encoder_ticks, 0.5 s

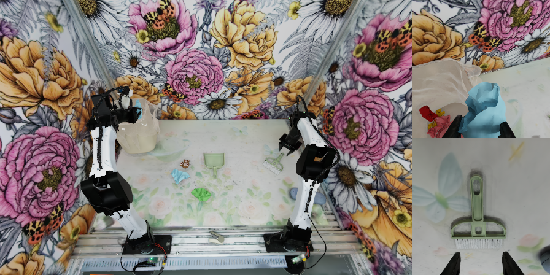R joints -12 133 125 -87 -3 33, 423 -385 90, -7 7 -100, -71 -70 0, 41. L joints 19 102 106 -37 34 18, 498 372 338, 85 -30 -44, -33 -94 2, 36. Camera -125 56 884, 64 -1 -77, -1 -100 0
1908,3559,3468,1063,2014,2427,41,2266,3203,3258,1632,2435,2247,36

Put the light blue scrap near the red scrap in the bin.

1908,3559,3468,1063,2014,2427,42,2350,3361,3333,1773,2474,2232,0
